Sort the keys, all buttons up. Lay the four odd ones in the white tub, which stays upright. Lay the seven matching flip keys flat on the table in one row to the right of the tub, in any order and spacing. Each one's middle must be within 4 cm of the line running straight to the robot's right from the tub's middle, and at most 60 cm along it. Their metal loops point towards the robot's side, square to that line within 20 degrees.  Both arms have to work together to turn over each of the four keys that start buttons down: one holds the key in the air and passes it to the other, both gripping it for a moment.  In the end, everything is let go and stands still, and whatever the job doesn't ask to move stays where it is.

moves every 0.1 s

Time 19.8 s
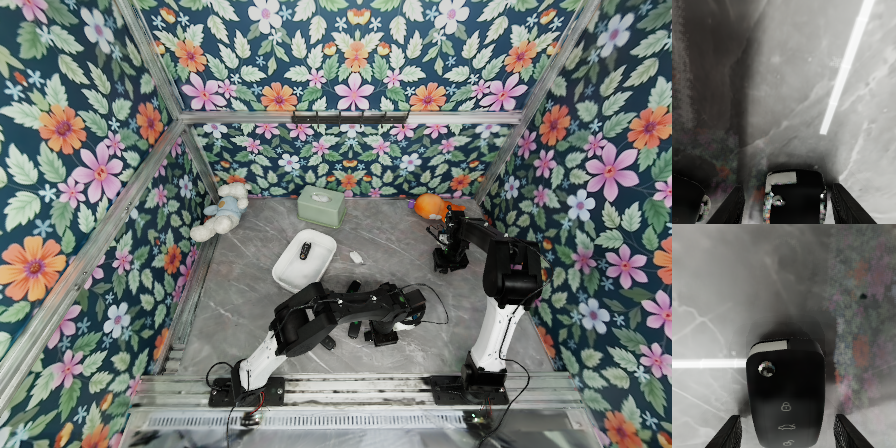C550 R602720374501600499600499501054 L537721317498600500517500401056

L502500501
hold
hold
hold
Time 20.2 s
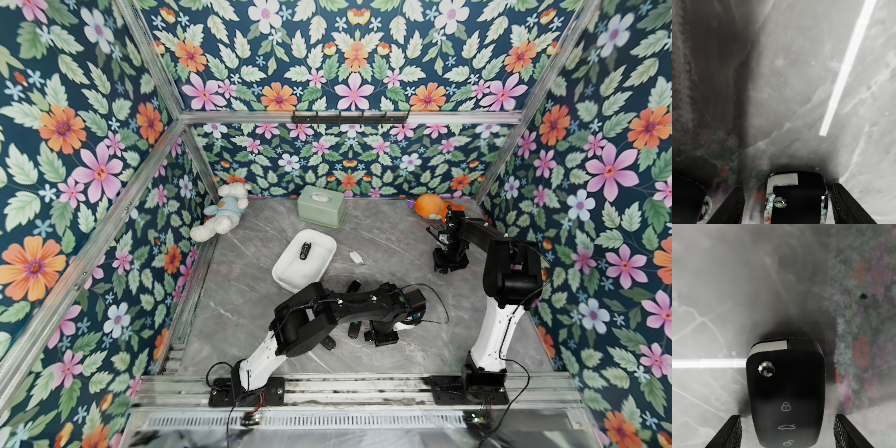C550 R602720374501600499600499501054 L537721317499600500518500402056

L501500500500499499460
L501500500500500499460
L500500500500500500477
L500500499499500500484
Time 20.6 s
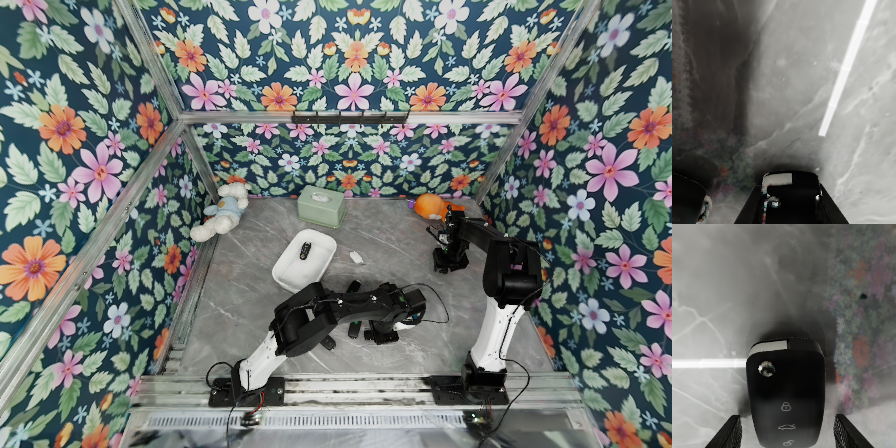C550 R602720374501600499600499501054 L537721317499600500519500402032

R500492500 L500492499499500500484
R500484500 L500484499500500500484
R493464501502498500500 L494463502499499501490
R486445504504497500500 L487443505499497502490
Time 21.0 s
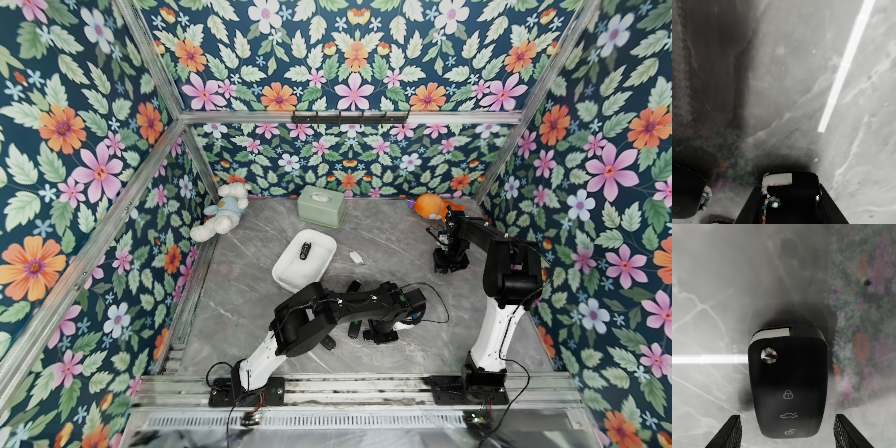C550 R601720373501600497600499501054 L536720317497600499519500402032

R459447514513490500500 L472441522500489499490
R435460519520485500500 L455445537501482497490
R419480514521481501500 L439456546501476497490
R416494511520481502500 L432467547500473499490
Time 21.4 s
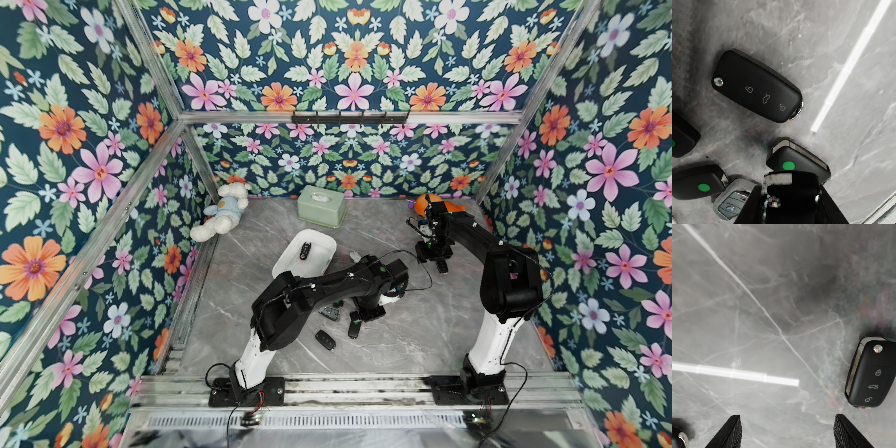C550 R583707376499599512598499517054 L526706328498600500535500406032

R420497514520483504500 L433474543499473500490
R421493519522485506500 L436476541499473499490
R419489522524486508500 L437474541500473499490
R418487521524487510500 L437473541500473498490
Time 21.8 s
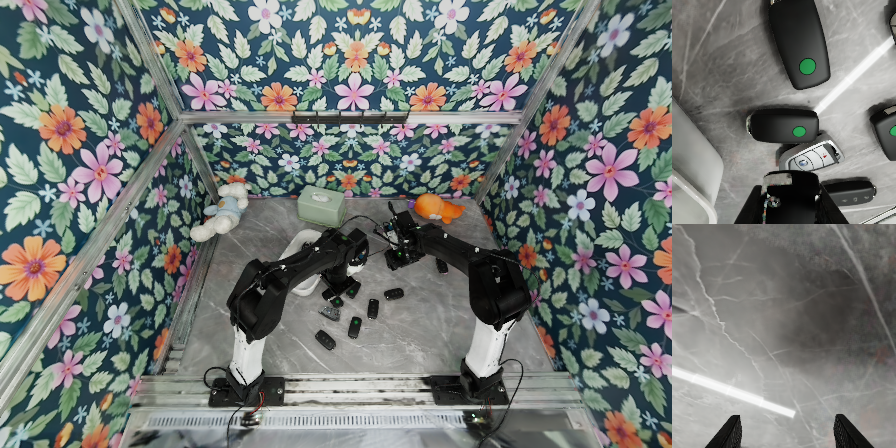C550 R552710375489596526591500541054 L500702347497600498567500425032

R422488519522488510500 L439473544502473498490
R428491518519490510500 L443472548504473497490
R447496516514494507500 L454491547506477496490
R463502513509497505500 L463514543507481496490
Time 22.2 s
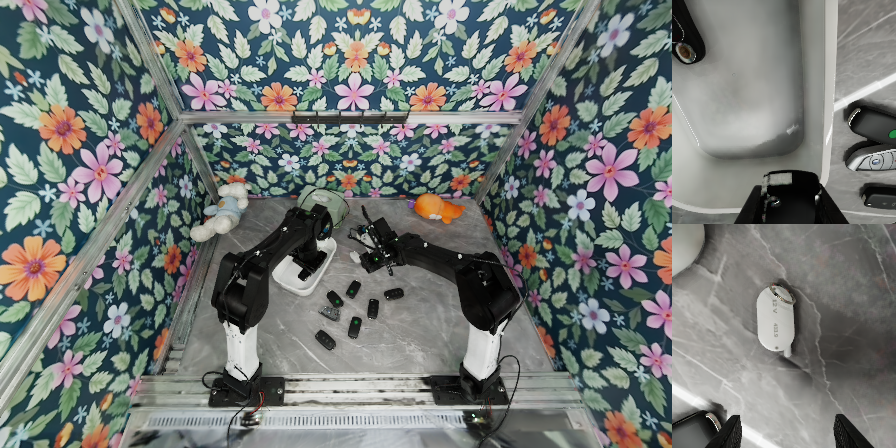C550 R531709376476590536585501553054 L480698363499600501586501449032

R481501514506500503500 L480538525503490497490
R490496515506501502500 L495551512501496498490
R494494515505502502500 L504546504
R495494514505502501500 L507535504502501498490
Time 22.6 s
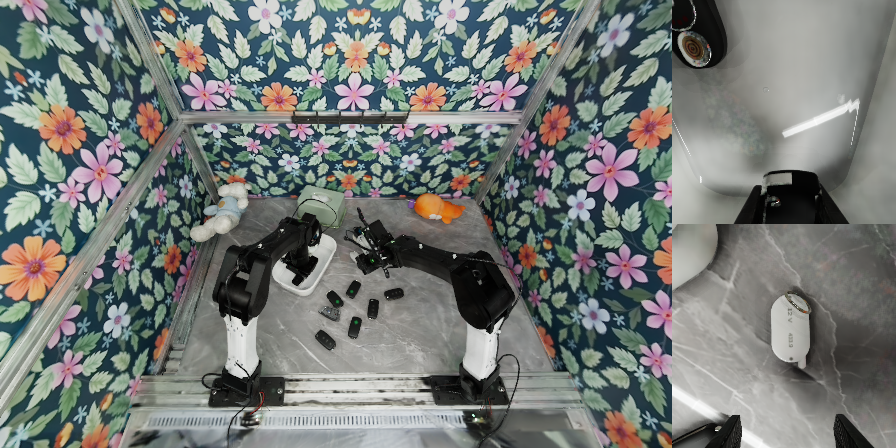C550 R529710376475590537584501554054 L474714364498600498590501456032

R495494513505501501500 L507524505503501498490
R495494513505501501500 L506519503502501498490
R496495511504501501500 L506512501
R497496508503501501500 L505505501
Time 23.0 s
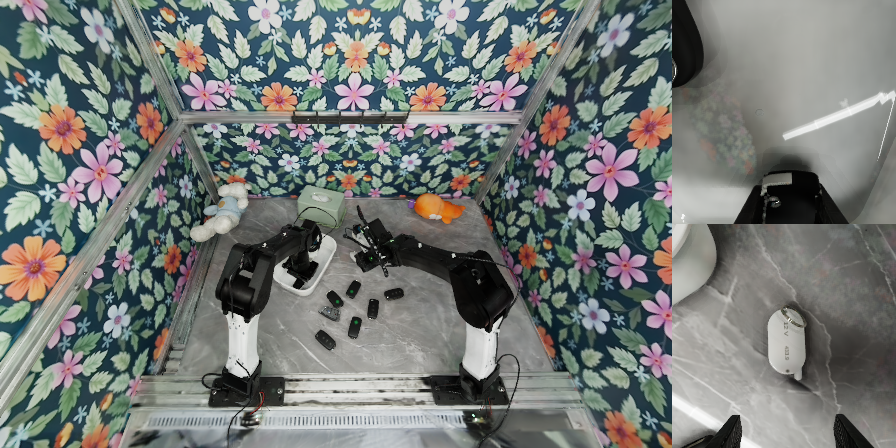C550 R528709379475588540585500553054 L474720365498600498590501456032

R498498504 L506500502
L506499501
L505499500
L505499499
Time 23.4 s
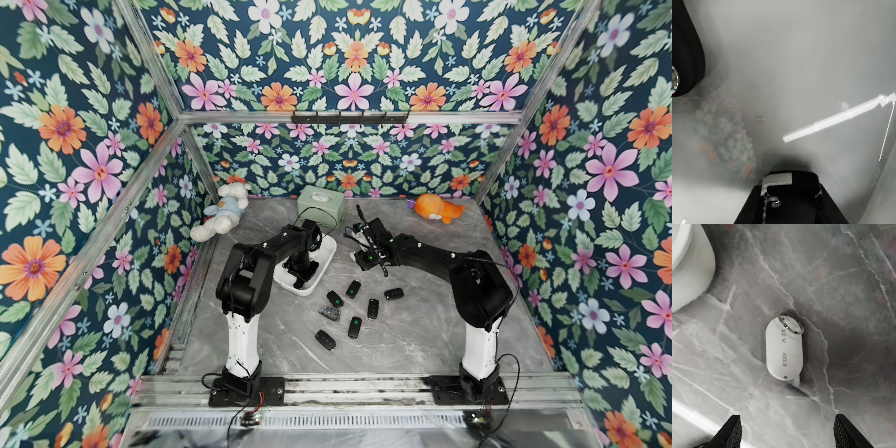C550 R528708380475587542585499552054 L474720365499600500590501456032

L504498499500501499515
L504498499500501499515
L502498500500501499512
hold
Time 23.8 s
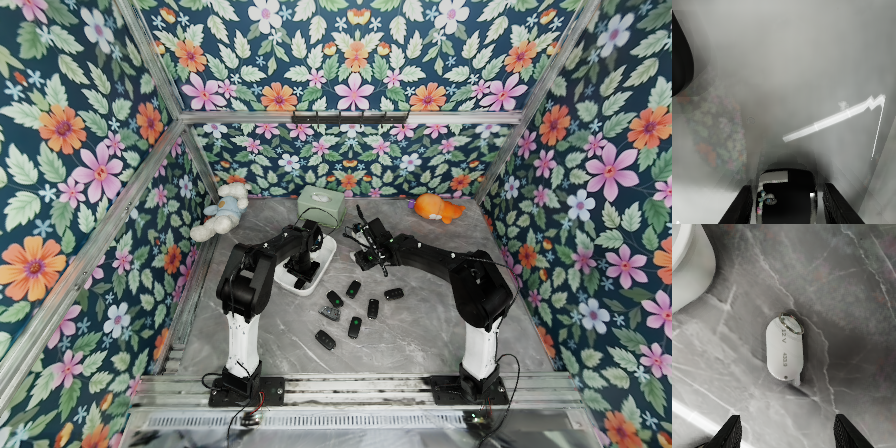C550 R527708379475587542585499552054 L475720365499600499589500455046

hold
hold
hold
R499507503499498500500 L500492501
R497514506 L500485501
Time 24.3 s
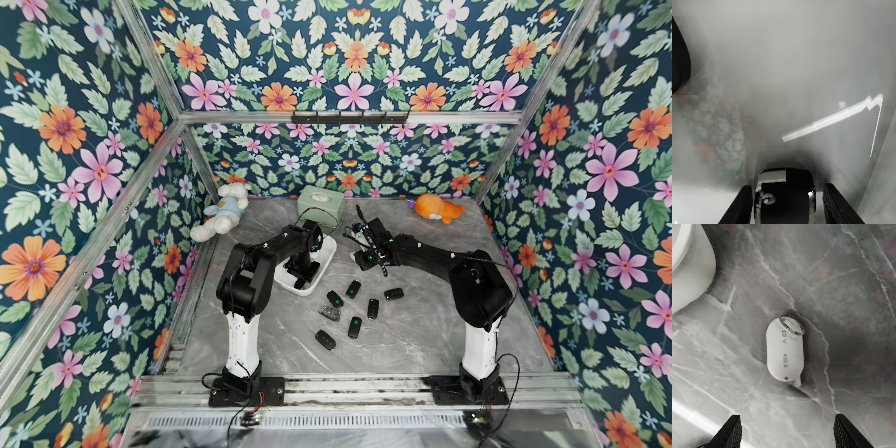C550 R527709380475588541585499552054 L475720365500600499589500455046

R493523511500497500500 L501465499499498499500
R491529515501497501500 L502446498499496498500
R492525515501497501500 L510435498505484488500
R493518513501497501500 L517432497511472478500
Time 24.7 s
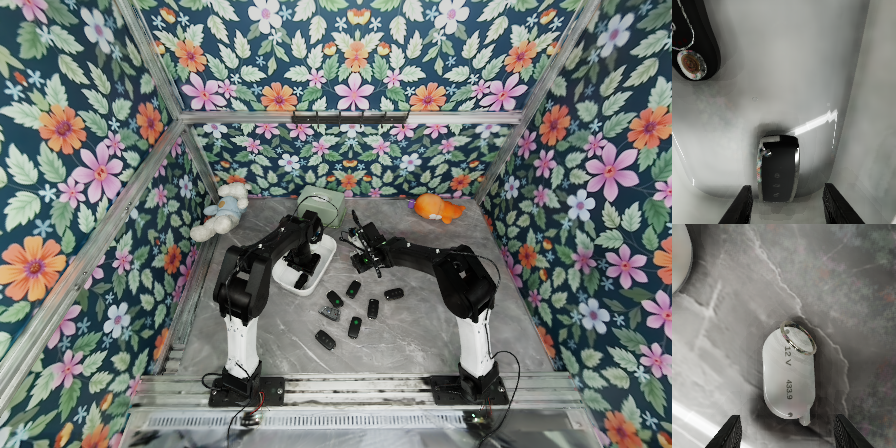C550 R525719383476589539585499553054 L478707366505600501592496460046

R495506510501497501500 L520442492512463470511
R497499507502498502500 L522456491511459464511
R499497504502498501500 L522469493507459460506
R501499502 L524473496505461457500
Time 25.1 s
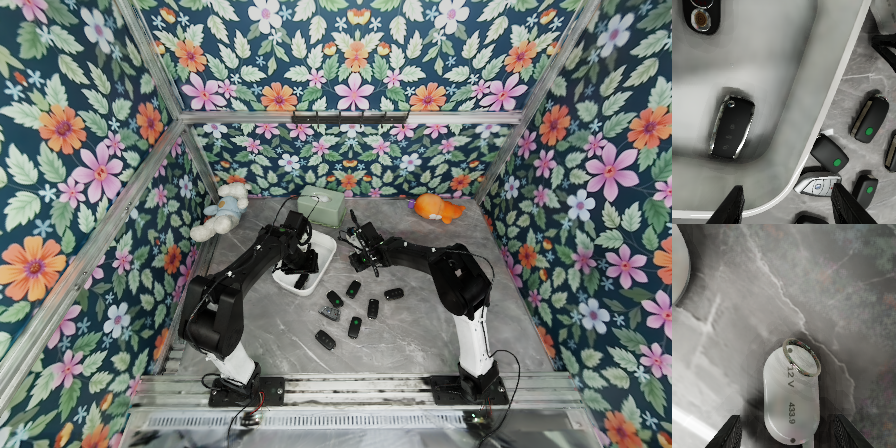C550 R524720384475588541585499553054 L482695358532593517595469495056

R502499501 L527469498504464453500
R503500501 L529464498504467450500
L530459497501472447500
L530455496500477445500
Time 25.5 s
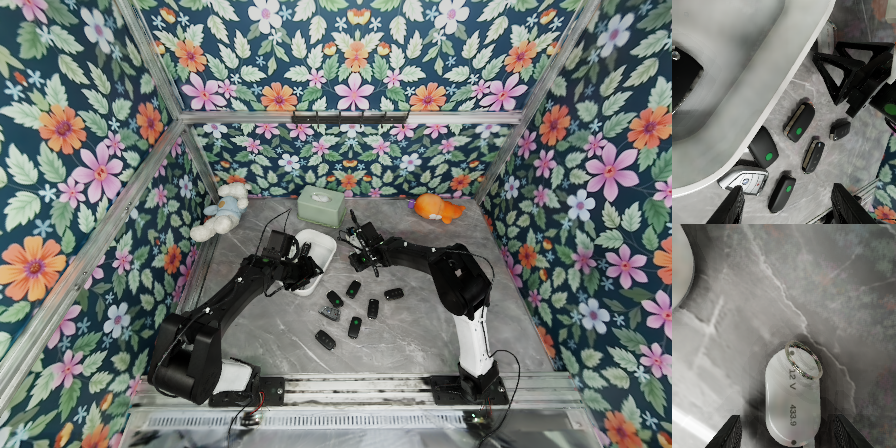C550 R523720385475588541584499555054 L487692353557577530574437522056

L530451494496484443500
R502500499 L529449489494491443500
R502501499 L528447485491500445500
R502501498 L527447480490507447500
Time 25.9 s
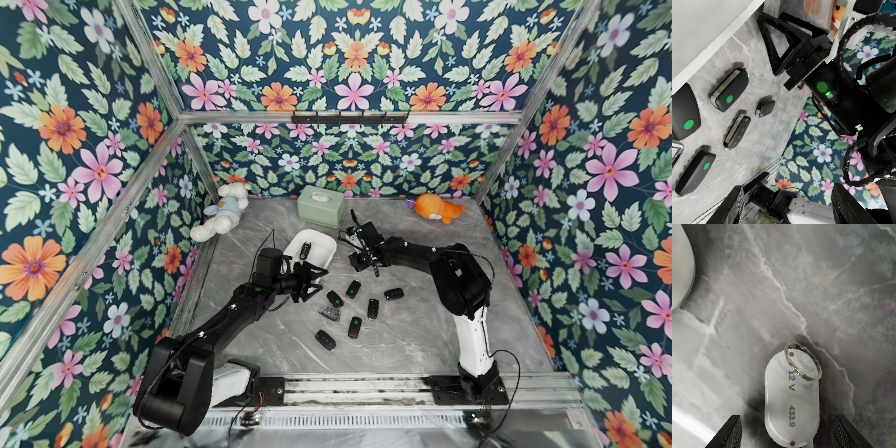C550 R523720385474588541583499555054 L495685346585540534525413542056

R501501498 L529454483491512457500
R501501498 L531462485492514465500
L529474493496511479500
L526483495500507488500
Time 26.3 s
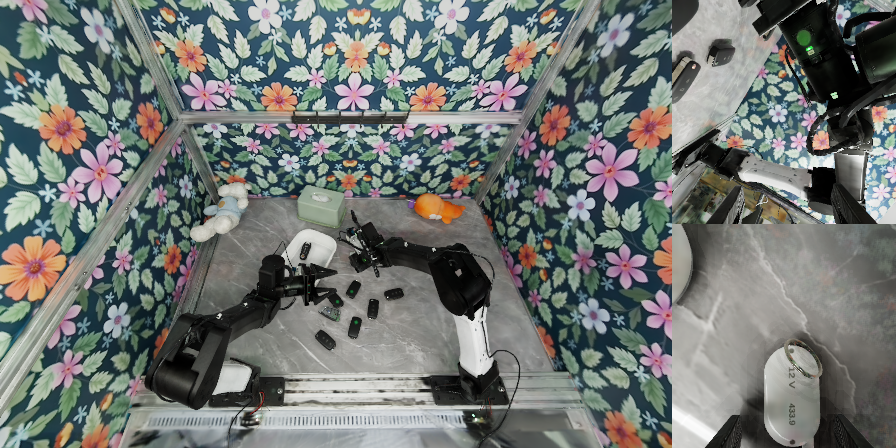C550 R524720384474588540583499555054 L504681342596518522503416555056

L515485498504503493500
L507486501505501495500
L502488504505499497500
L501490504505499497500
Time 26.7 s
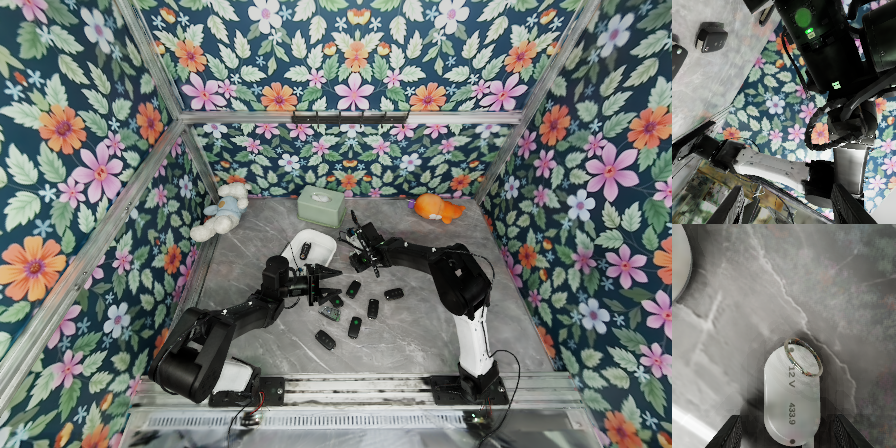C550 R524720384474588540583499555054 L507680342597515519502416555056

L501491504505499498500
L501491504505499498500
L500492503504499498500
R500498500 L500494503503499499500
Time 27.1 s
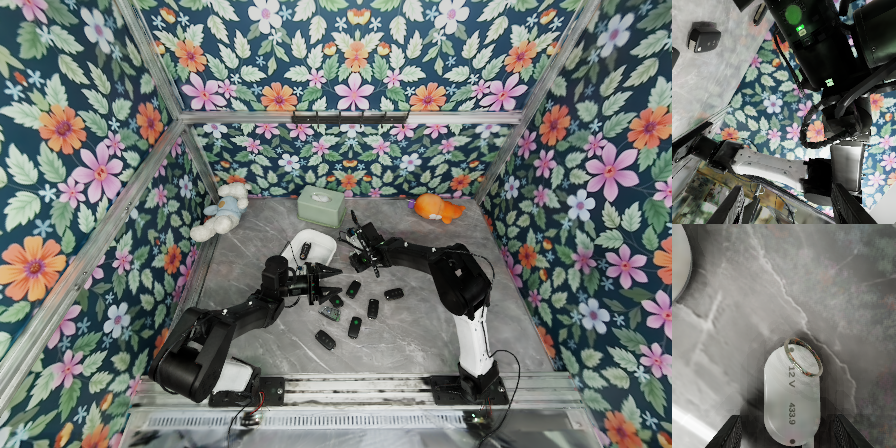C550 R524720384474588540583499555054 L507678342597513520500415553056

L500496502
L500498502
L500498501
L500498501
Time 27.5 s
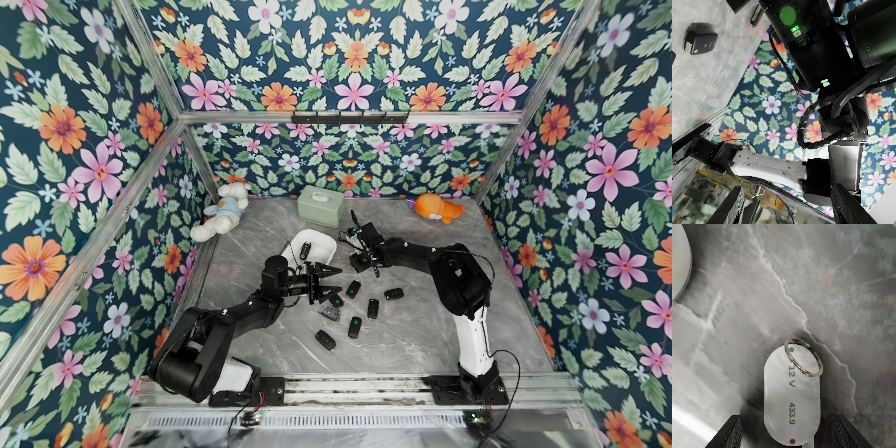C550 R524720384474588540583499555054 L507678342597512520500415552056

L500498500
hold
hold
hold
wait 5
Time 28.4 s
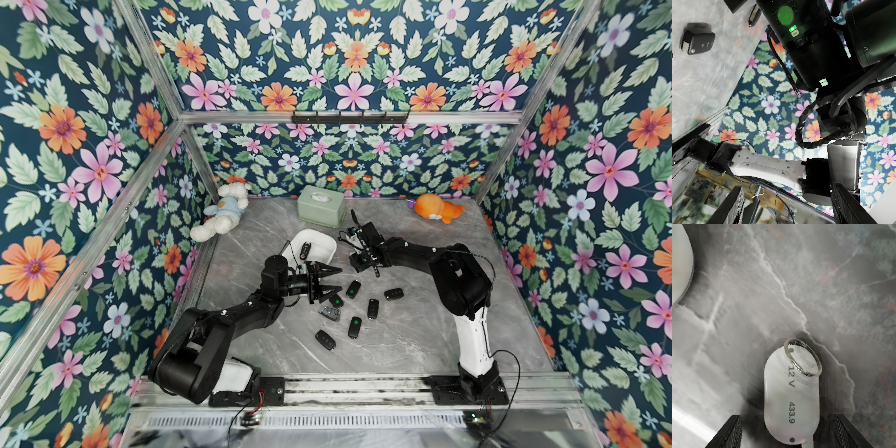C550 R524720384474588540583499555054 L507677342597512521500414551056

hold
R500500500499500500460
R500500500499500500460
R500500500499500500477
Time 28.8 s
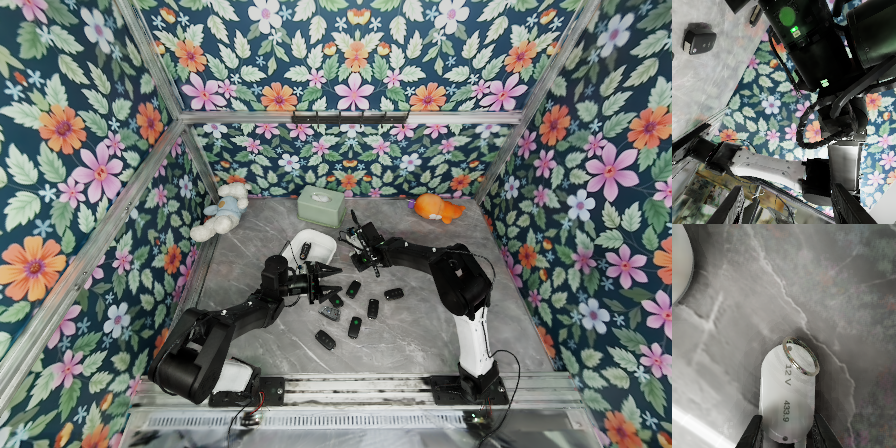C550 R524720384474588540583499555029 L507678342597512520500414552056

R500500500500500500485
R500493500500500500485
R500486500500500500485
R499465498499504505490
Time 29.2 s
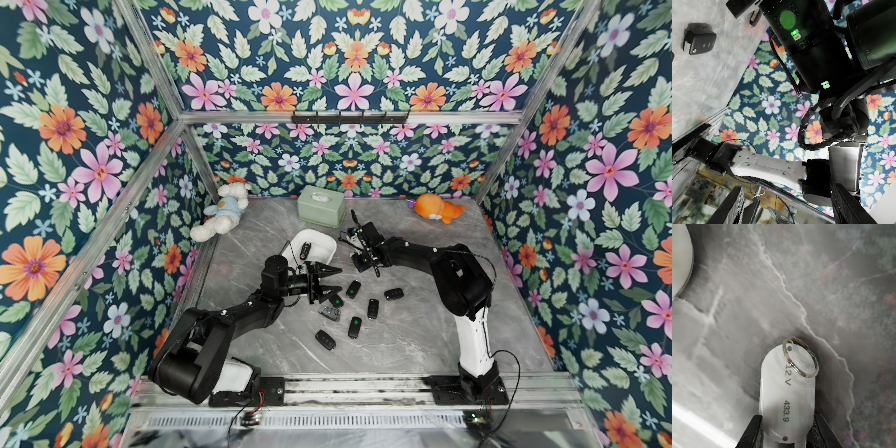C550 R524719383475589539583499555029 L507678342597512520500414552056

R496446498498508511490
R495436492498518526490
R496436487498527539490
R503453475493531545490
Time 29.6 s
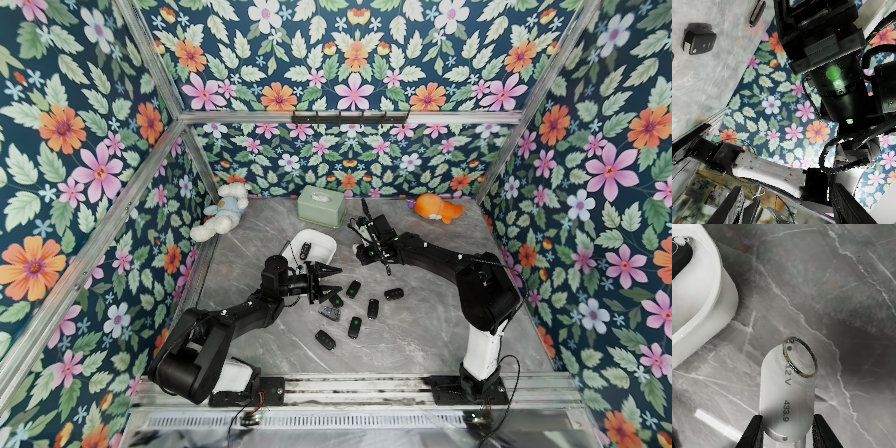C550 R526701378462582543589520541029 L507678342597512520500414552056

R504467470488531548490
R499471470485528550490
R496467471484526551490
R490460470482522553490
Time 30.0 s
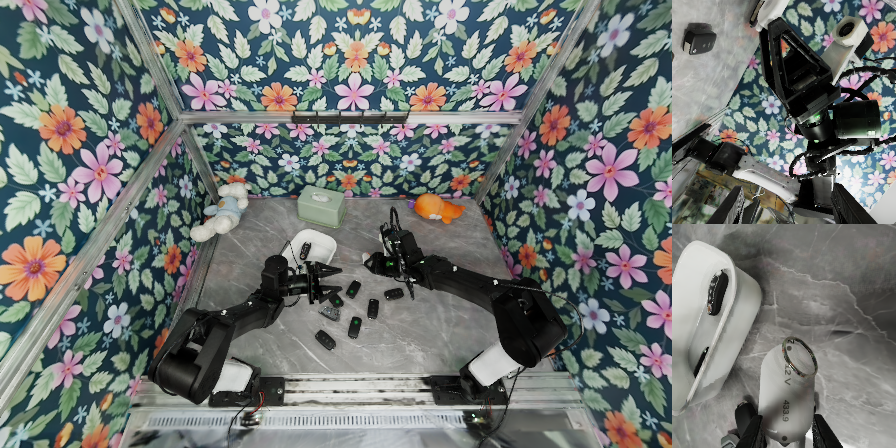C550 R530695365443569545579560507029 L507678342597512520500414552056

R486456469481519554490
R482455466478513554490
R480455464475509553490
R477455461472503550490
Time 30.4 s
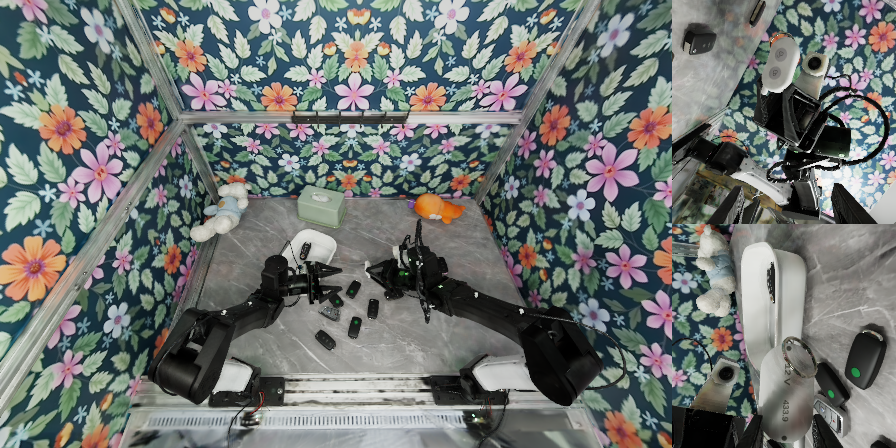C550 R528686353423547543541588478029 L507678342597512520500414552056

R475455459471498548490
R475460461473493541490
R476465463476491534490
R482474474483492524490
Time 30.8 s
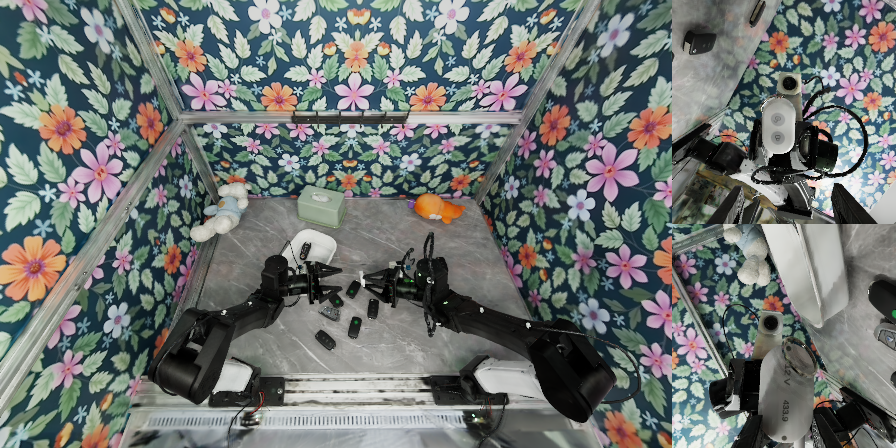C550 R523679341409527531510588453029 L507678342597512520500414552056

R487480481490493516490
R492486490496496510490
R494490494499497507490
R495492496501498505490
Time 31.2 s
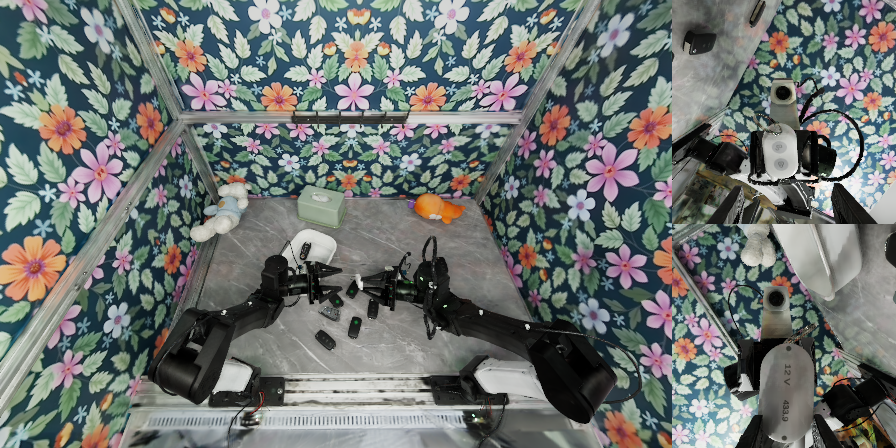C550 R521676338406521526503584446029 L507678342597512520500414552056

R496494498502498504490
R496495498502498503490
R496496498502498503490
R497498498
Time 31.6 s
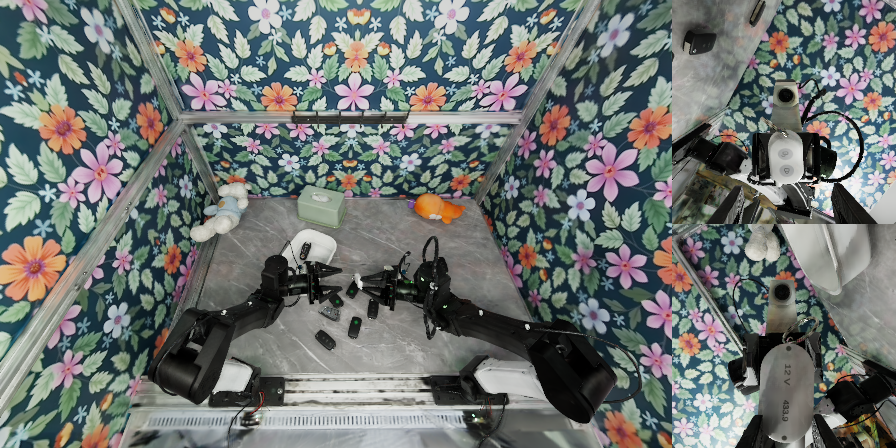C550 R520674338405518526502585447029 L507678342597512520500414552056

R498500499
R499502500
R499502501
hold
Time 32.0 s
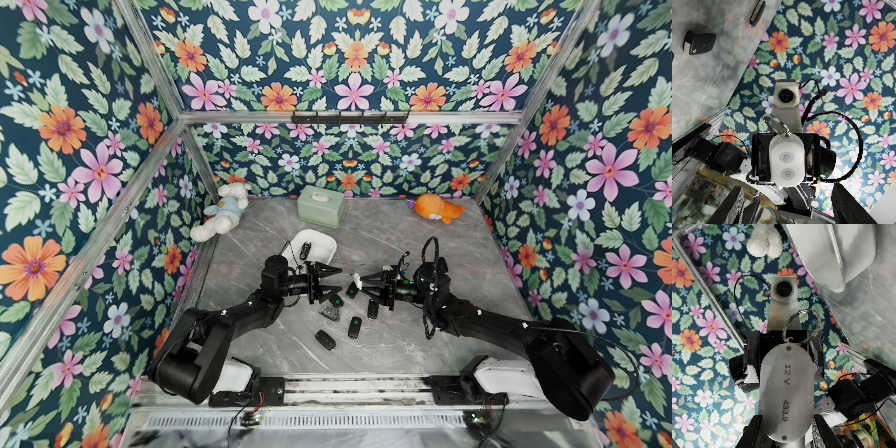C550 R520674338405517525501585448029 L507678342597512520500414552056

hold
hold
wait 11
L506500501
L511500501
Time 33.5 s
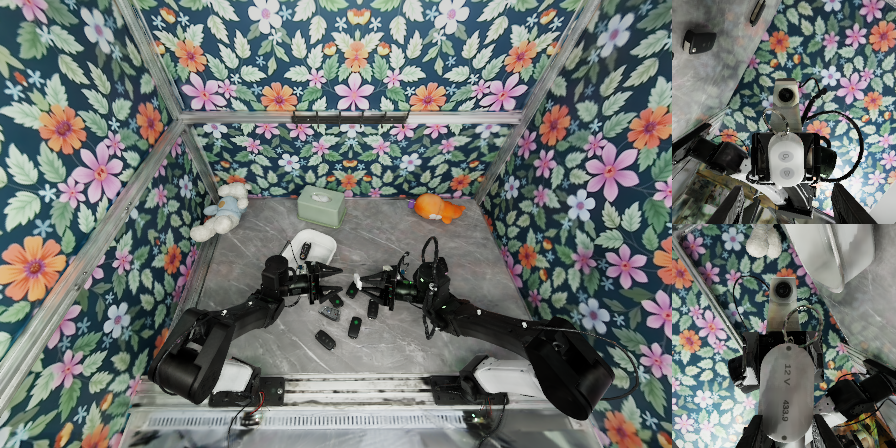C550 R520674338405517525501585448029 L507678342597512520500414552056

L522501506501498500500
L530503512500496500500
L528505512499497501500
L521505510499497501500
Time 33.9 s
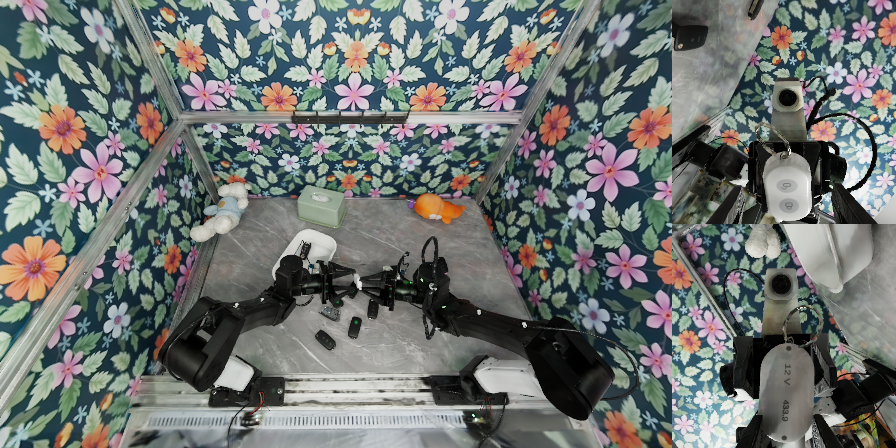C550 R520675338405517525501585447029 L517678342598513518502413550056

L510503509499497500500
L504505507498497500500
L501505506498498500500
L501504505
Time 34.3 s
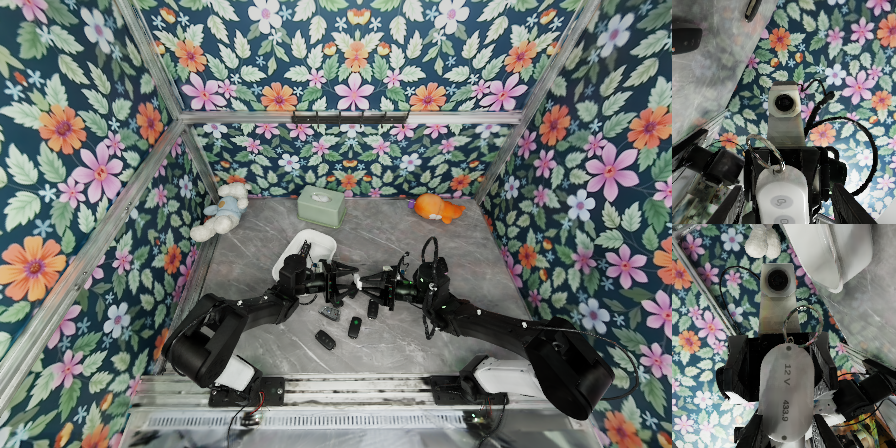C550 R520675338405517525501585447029 L519678343597513519501413550056

L501504504
L501504504
L500504503
L500501502
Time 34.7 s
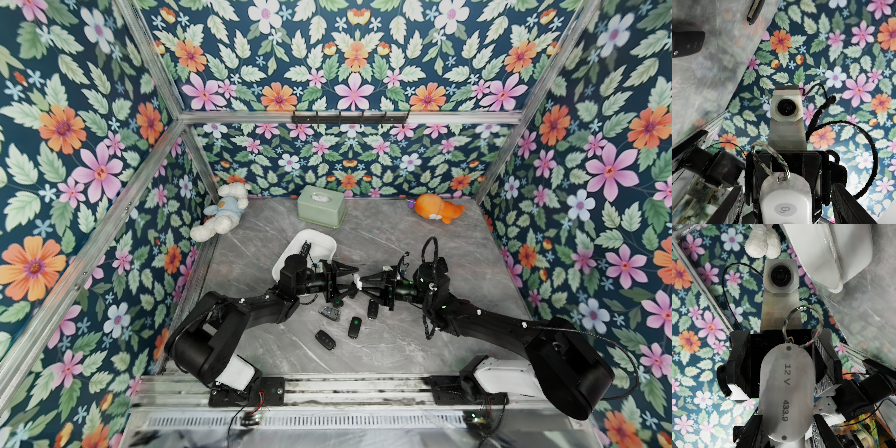C550 R520675338405517525501585447029 L519679344597513520501414551056

hold
hold
hold
hold
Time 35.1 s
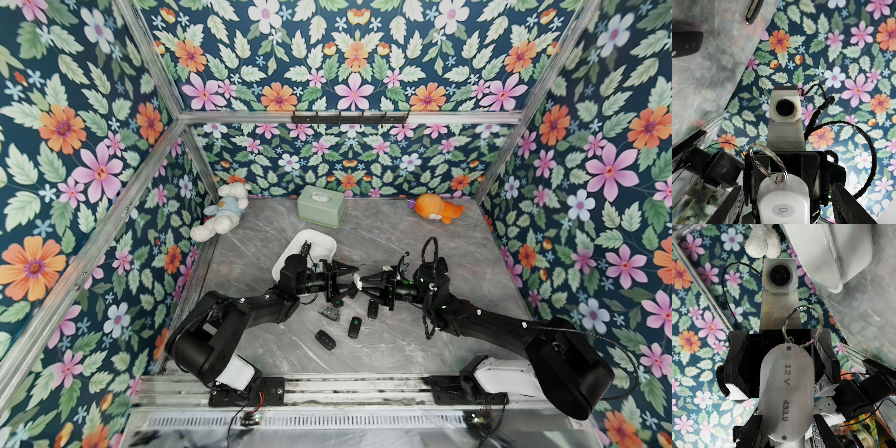C550 R520675338405517525501585447029 L519678344597513520501414551056

L499501500500499500460
L499501500500500500460
L499501500500500500474
L500500500500500500484
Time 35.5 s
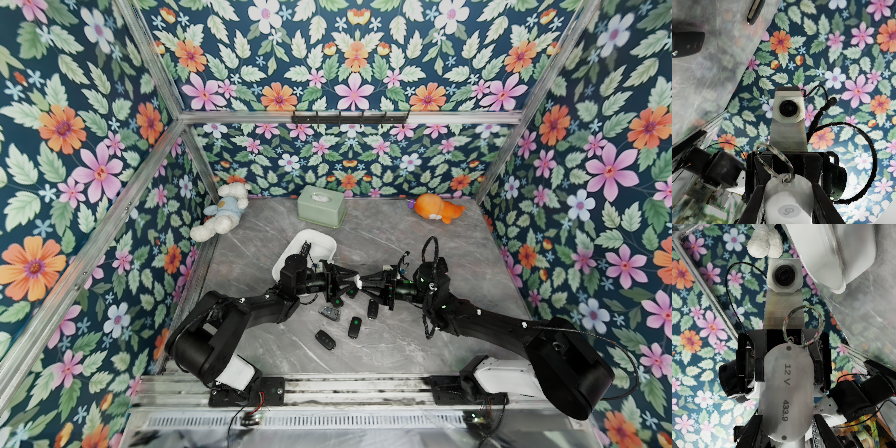C550 R520674338405517525501585448029 L519679344597513520501414551029

L500500499500500500484
L500500499500500500484
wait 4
R500501499500500499524
R500501499500500499524
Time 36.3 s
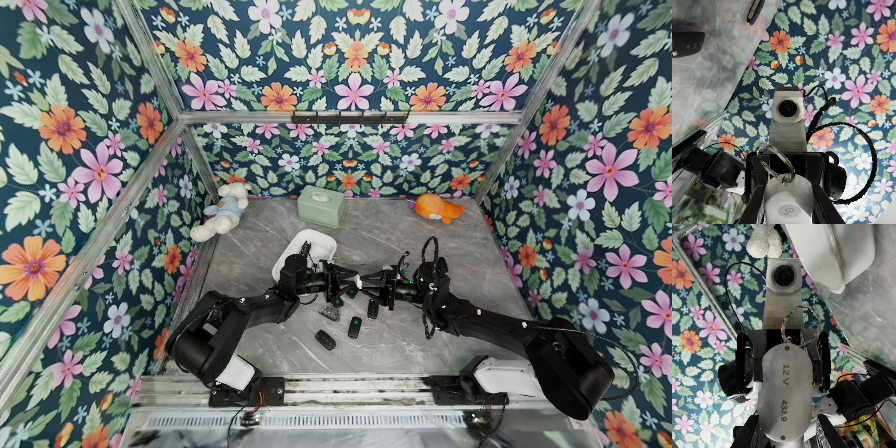C550 R520675338405517525501585447042 L519679344597513520501414551029

R501501499500500499518
R501498500
R508495499 L493500498
R514494497 L486499496
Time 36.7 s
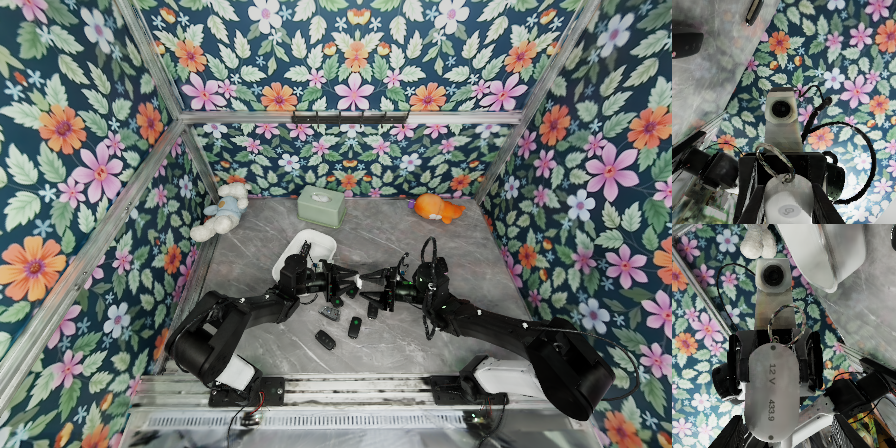C550 R520675337405518524503584446051 L518678344597513521500414551029

R519510488504498489505 L469512500504496511490
R521531480505496476505 L456526503508492522490
R507548474509489463500 L450535509514491536490
R493554473513484454500 L450545513516491547490
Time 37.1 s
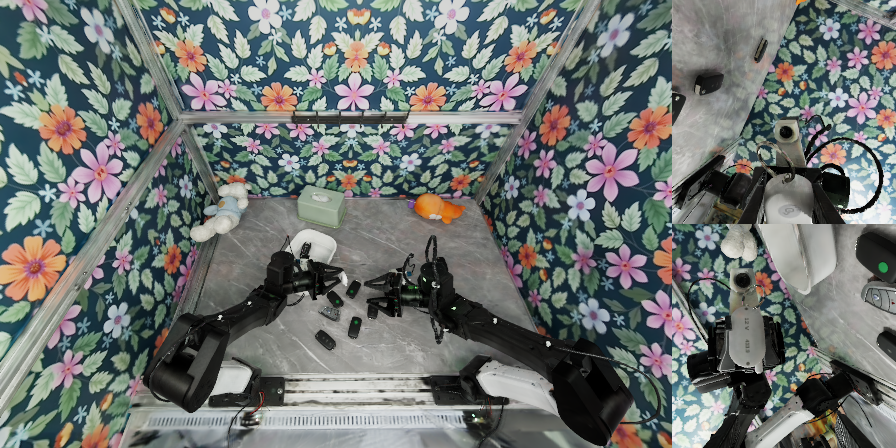C550 R523678331408534520522586455056 L506680348590526533511409541029

R483550474517477452500 L451545517516497554490
R484550476519474451500 L451540518516503557490
R490550480519472452500 L449536517512511558490
R494548481520470453500 L449537513507517559490
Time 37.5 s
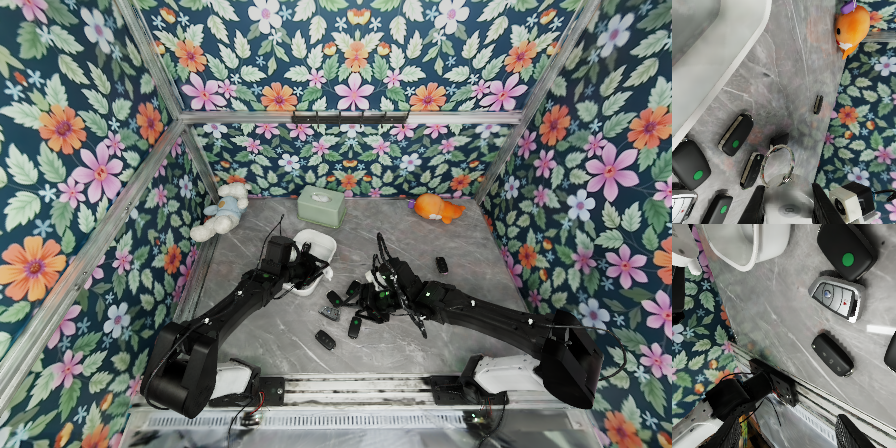C550 R511688323426567504566574484056 L493686358568559543555420524029

R497544482519466456500 L450538510501524558490
R499541483519464457500 L450536506497529556490
R501539484517462458500 L451531504493535553490
R502537484516460459500 L451528502489539550490
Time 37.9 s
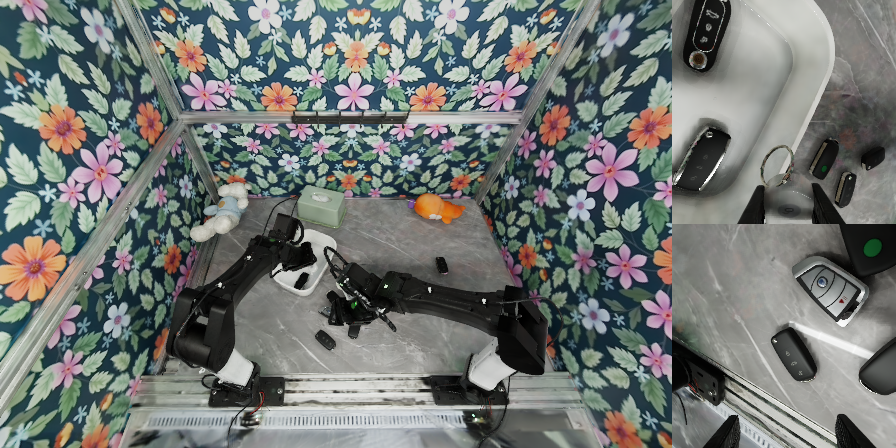C550 R503696317455589496586545526056 L482692368539586532590458503029

R503534485514459460500 L453525501485542546490
R503532486513459461500 L454523500481544542490
R505528489511464466500 L459528503480542537490
R507524490509469470500 L462534506480540532490
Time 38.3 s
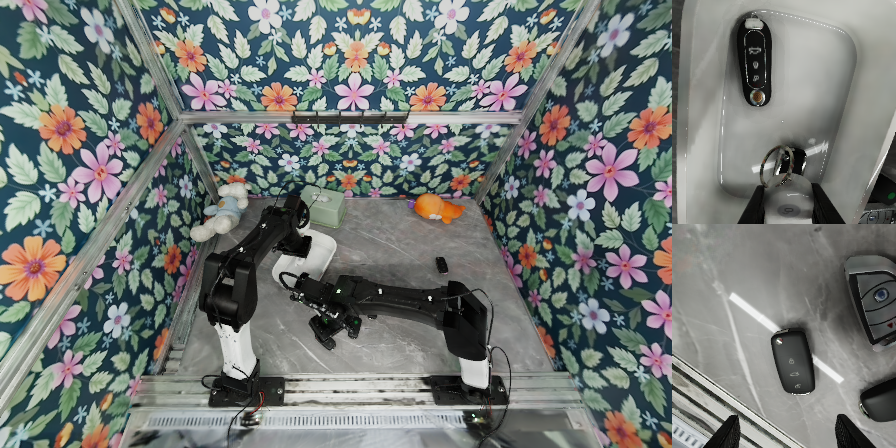C550 R496703313481598496578518560056 L474697376515597516596489474029

R509519494506478477500 L473543500484527521490
R508515497504485482500 L483548494489514512490
R511512500503491487500 L489542488492506506490
R514510501502496489500 L493538488494503503490
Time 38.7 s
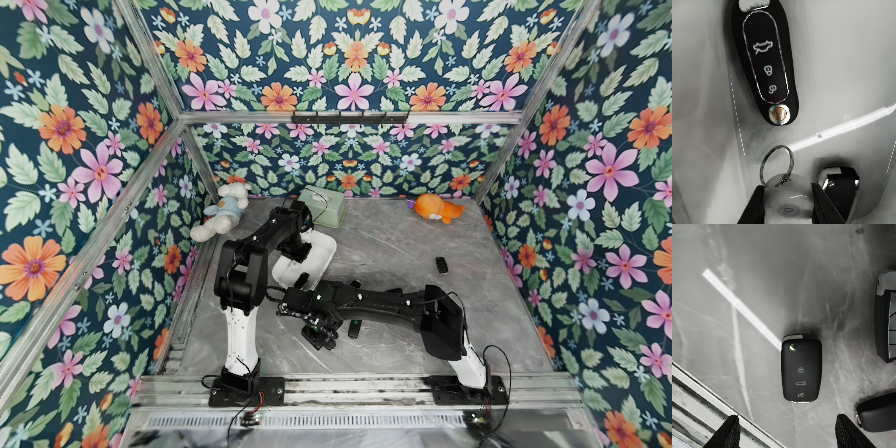C550 R493706311494600499566505575056 L469711378502600505589501455029

R515509501501498491500 L494533489494502502490
R514508501501499492500 L494531486493501502490
R512508501501500493500 L494522487493501502490
R511508501501500493500 L494515487493501502490
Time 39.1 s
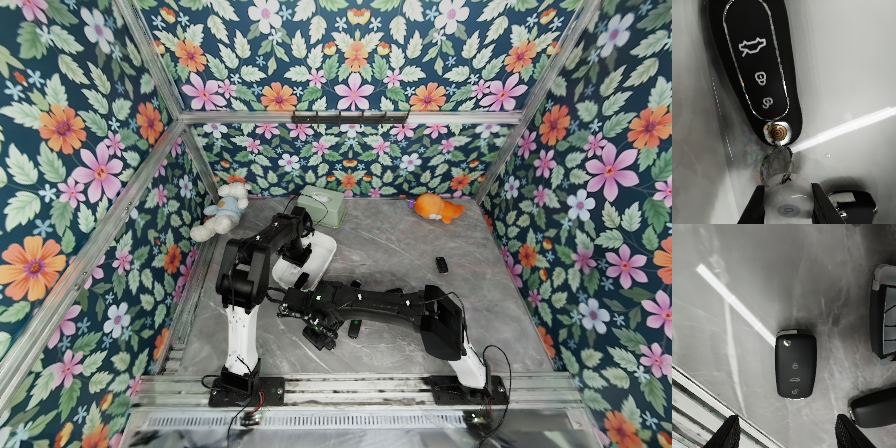C550 R494707311497600499565502576056 L469717378502600505589501454029

R510507501500500494500 L494513487493501502490
R507506500500500495500 L494513486492500502490
R504502500 L494514486492500502490
L494513485492500503490
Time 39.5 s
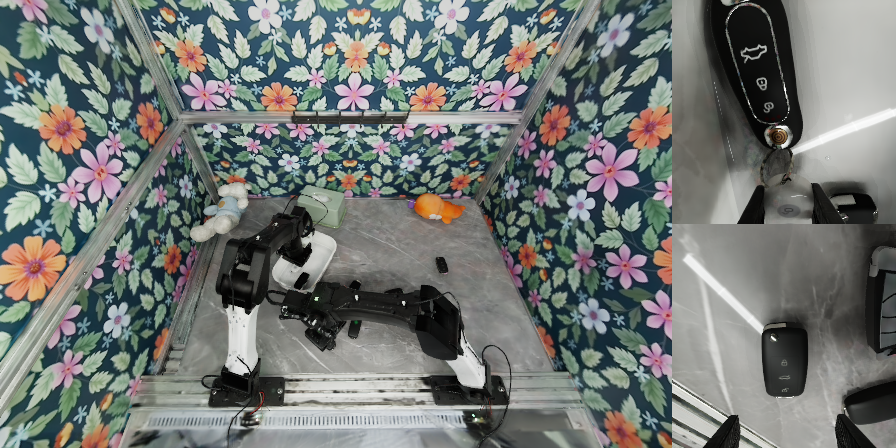C550 R497709311502600499565499576056 L469717378502600506589501454029

L494513485492500503490
L495512486493500502490
L495512488493500502514
L495511488494500502512
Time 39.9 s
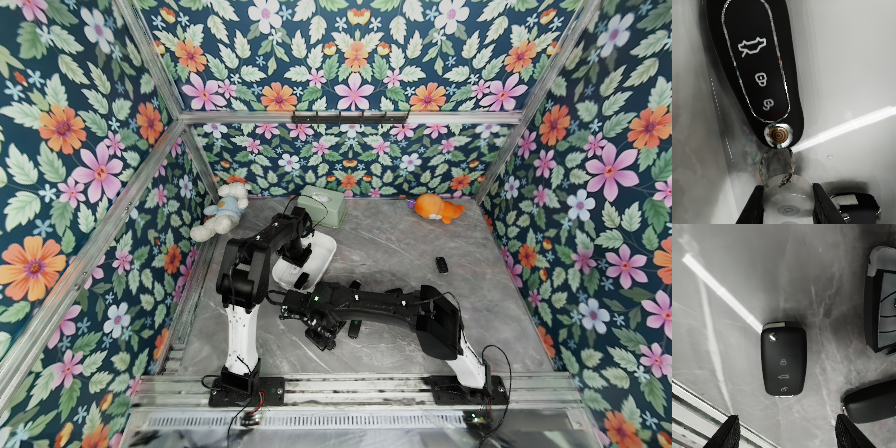C550 R497708311503600500565499576056 L468719377501600503589500454036

L496510489494500502510
L499499495
L499497497
L499497497
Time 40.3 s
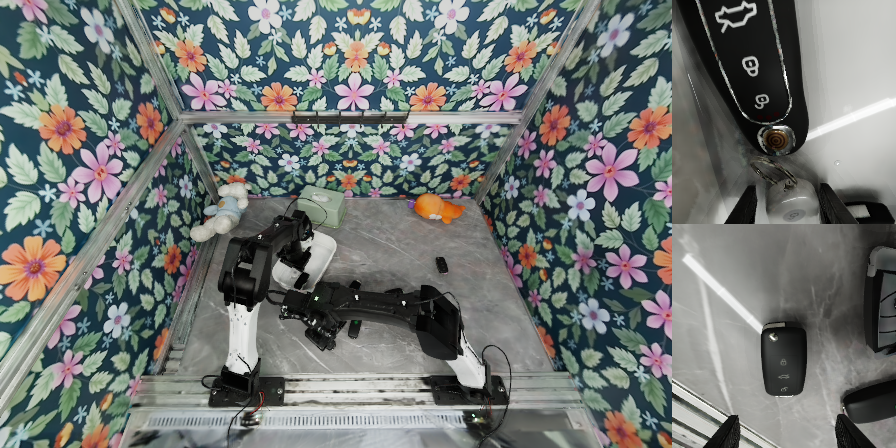C550 R497708311503600500565499576056 L468721376500600501589500454040

L499497497
L499497497
L499497496
L499497497
R499507500 L499497497
R499514500 L499497497
R497526500500501502500 L499497497
R497538500501501502500 L499497497
R501539499500501500500 L499497496
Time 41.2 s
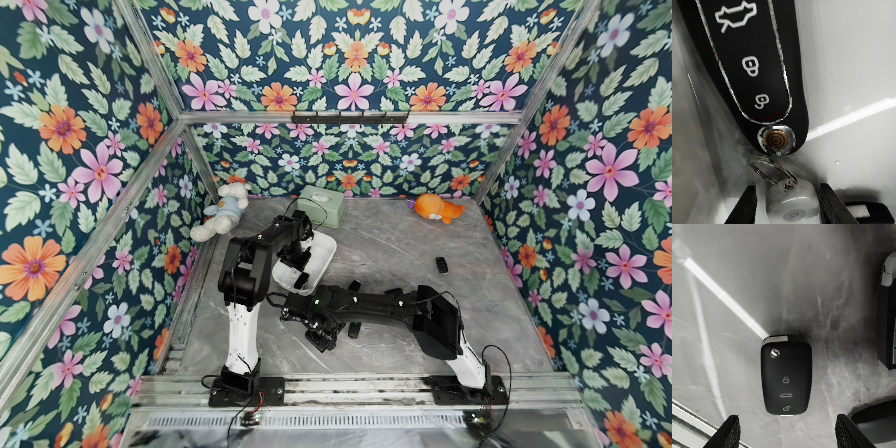C550 R496714312501600500565499576056 L468721376500600501589500454040

R501533499500501499500 L499497497
R500521499 L499497497
R501513499 L499497496
R502509499 L499497497
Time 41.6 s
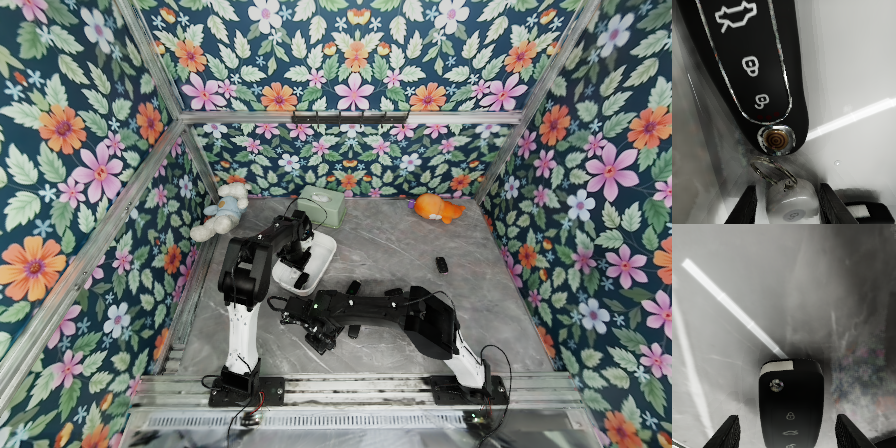C550 R495719312500600500565500576056 L468721376500600501589500454040

R504509499 L499497497
R505508498 L499497497
R506508498 L499497497
R505507499 L499497497
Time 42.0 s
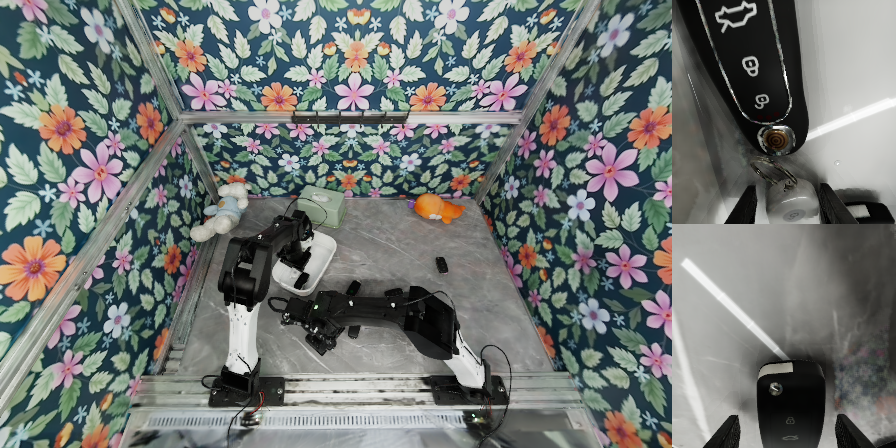C550 R496720311501600500565499576056 L468721376500600501589500454040

R503505499 L499497497
R501503500 L499497497
L499497496
L499497496
